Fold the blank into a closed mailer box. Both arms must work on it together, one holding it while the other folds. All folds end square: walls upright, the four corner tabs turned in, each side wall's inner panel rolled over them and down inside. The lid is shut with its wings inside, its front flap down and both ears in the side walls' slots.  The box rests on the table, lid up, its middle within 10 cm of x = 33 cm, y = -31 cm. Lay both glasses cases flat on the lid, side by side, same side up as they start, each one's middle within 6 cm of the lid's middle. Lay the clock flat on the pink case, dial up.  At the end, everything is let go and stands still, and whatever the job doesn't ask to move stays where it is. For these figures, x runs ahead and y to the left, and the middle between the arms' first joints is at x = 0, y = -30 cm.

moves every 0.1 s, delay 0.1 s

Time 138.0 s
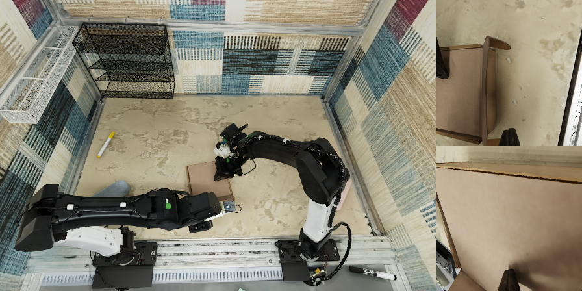C556 R505710350447584485582555517000 L501694314538585537519532407000

hold
R501500500 L521509509506500497500
R501501500 L542517517512500494500
L548531520512502497500
L543537519510503500500
L529531522507502501500
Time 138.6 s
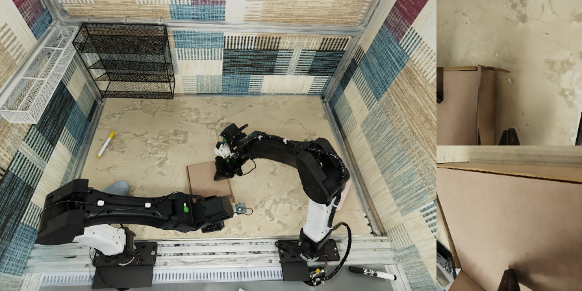C556 R505710350447584485582555517000 L512702317538582543519538410000

L520524527505500501500
L516511524503499499500
L516502520503499498500
L516497512
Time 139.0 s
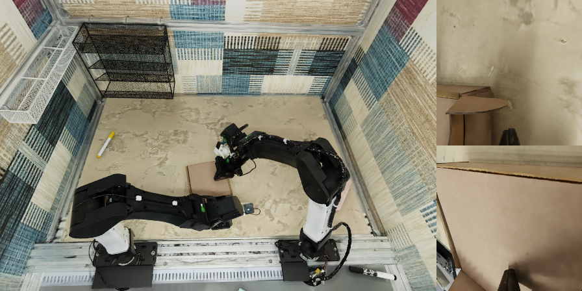C556 R505710350447584485582555517000 L517712323535582545518542411000

L515497509
L508499507
L503500506
L498502505500499502500
